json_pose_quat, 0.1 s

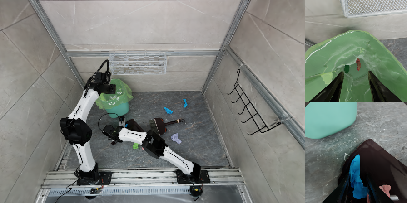R 328 160 20, 68 -6 -73, -7 -100 2, 37. L 541 249 258, 69 -5 -73, -9 -100 -1, 58. Camera -121 -51 902, 64 -1 -77, -1 -100 0
{"right": {"position": [0.328, 0.160, 0.020], "rotation": [0.024, 0.930, -0.027, 0.366], "gripper": 0.037}, "left": {"position": [0.541, 0.249, 0.258], "rotation": [0.012, 0.928, -0.041, 0.370], "gripper": 0.058}}

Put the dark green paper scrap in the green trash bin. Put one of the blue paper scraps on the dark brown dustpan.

{"right": {"position": [0.328, 0.161, 0.019], "rotation": [0.023, 0.931, -0.025, 0.364]}, "left": {"position": [0.540, 0.249, 0.259], "rotation": [0.012, 0.928, -0.040, 0.370]}}
